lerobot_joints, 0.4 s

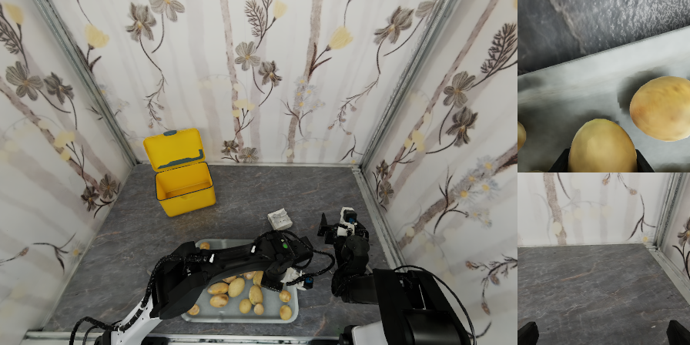R joints -2 87 12 67 4 0, 366 -327 131, 98 -10 -15, -10 -100 1, 95. L joints -64 134 109 -65 2 40, 192 -102 21, -1 1 -100, -96 27 1, 44. Camera -44 -50 803, 68 0 -73, 1 -100 1
{"right_j1.pos": -1.9, "right_j2.pos": 87.3, "right_j3.pos": 12.0, "right_j4.pos": 67.1, "right_j5.pos": 3.7, "right_j6.pos": -0.1, "right_grip.pos": 100, "left_j1.pos": -64.5, "left_j2.pos": 133.9, "left_j3.pos": 108.7, "left_j4.pos": -65.2, "left_j5.pos": 1.7, "left_j6.pos": 40.1, "left_grip.pos": 47}

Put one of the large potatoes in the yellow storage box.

{"right_j1.pos": -1.9, "right_j2.pos": 87.3, "right_j3.pos": 12.0, "right_j4.pos": 67.1, "right_j5.pos": 3.7, "right_j6.pos": -0.1, "right_grip.pos": 100, "left_j1.pos": -61.7, "left_j2.pos": 126.3, "left_j3.pos": 114.6, "left_j4.pos": -75.4, "left_j5.pos": 1.0, "left_j6.pos": 32.7, "left_grip.pos": 41}
